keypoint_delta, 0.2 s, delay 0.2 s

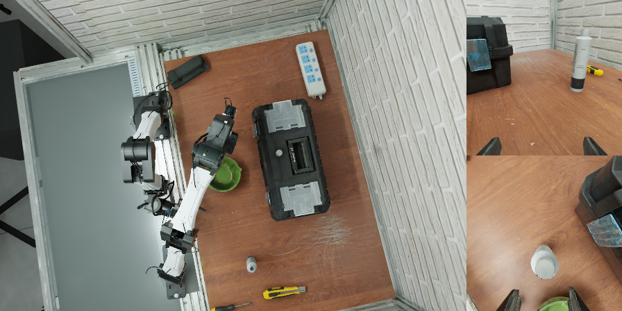R -33 1135 227, 17 88 44, 93 0 -36, 42. L -135 1249 -70, 95 1 -31, -31 0 -95, 70. Camera 1332, -1 99 13, 100 1 0

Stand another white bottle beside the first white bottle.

R500502501496500502505501499 L500500500499500496501500504
